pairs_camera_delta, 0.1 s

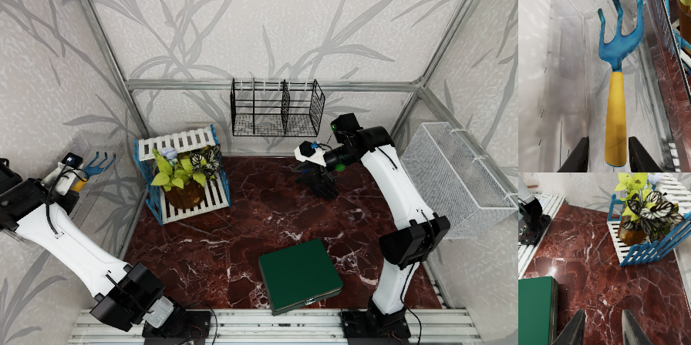R 116 6 718, -83 37 42, -10 -84 53, 35. L -509 58 617, -37 -5 93, 81 46 35, 37. Camera 883, 1 -65 -76

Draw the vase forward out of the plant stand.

R: position x=+0 y=+0 z=+0 grip=-1 | L: position x=+4 y=-5 z=-13 rotation rx=-1.0 ry=-0.7 rz=+0.6 grip=+1
